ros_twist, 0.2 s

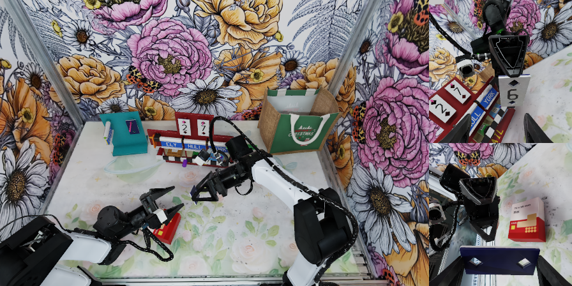R 251 -13 194, -25 89 -38, 74 -8 -66, 77. L 233 54 198, 45 -88 16, -59 -43 -68, 59. Camera -135 -58 885, 65 -1 -76, -1 -100 1

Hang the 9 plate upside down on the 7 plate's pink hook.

right_twist: {linear: {x: 0.003, y: -0.001, z: 0.000}, angular: {x: 0.02, y: 0.00, z: 0.00}}
right_gripper: {position: 0.067}
left_twist: {linear: {x: 0.004, y: -0.004, z: 0.000}, angular: {x: 0.02, y: 0.02, z: 0.00}}
left_gripper: {position: 0.060}
